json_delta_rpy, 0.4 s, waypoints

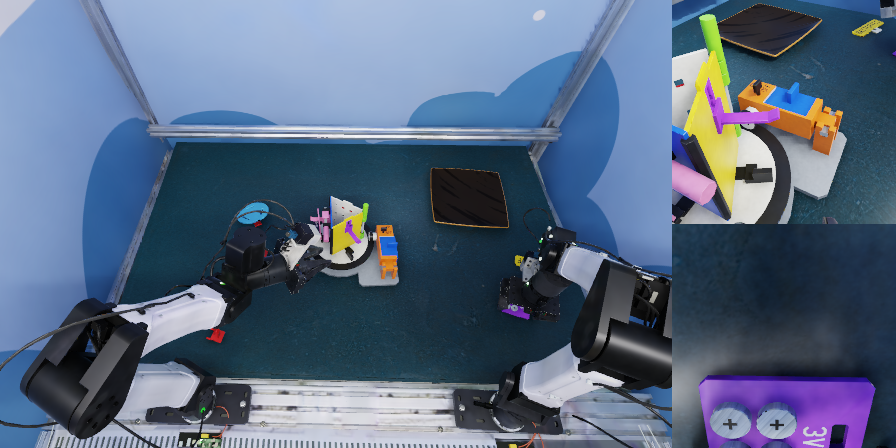R 217 -386 14, 2 0 -100, -27 -96 -1, 73. L 274 69 144, 47 -81 -35, -86 -50 0, 29. Camera -123 27 847, 57 2 -82, 2 -100 0

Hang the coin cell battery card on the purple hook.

{"right": {"position": {"x": -0.6, "y": -0.2, "z": 27.9}, "rotation": {"roll": 0.0, "pitch": 0.5, "yaw": -5.9}, "grip": 0.81}, "left": {"position": {"x": 0.1, "y": -0.1, "z": 0.3}, "rotation": {"roll": 0.0, "pitch": -0.1, "yaw": 0.0}, "grip": 0.33}}
